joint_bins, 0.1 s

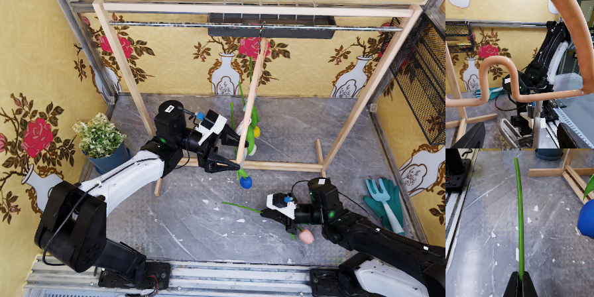R joints 31 64 14 13 -45 -30, 168 -72 97, 14 89 -44, 99 -14 5, 4. L joints -25 85 55 29 83 0, 233 15 313, -31 -95 0, -95 31 3, 67. Camera -110 37 836, 57 3 -82, 4 -100 -1

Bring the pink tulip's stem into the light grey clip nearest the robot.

132 139 123 161 137 144 0 128 127 127 129 127 128 189
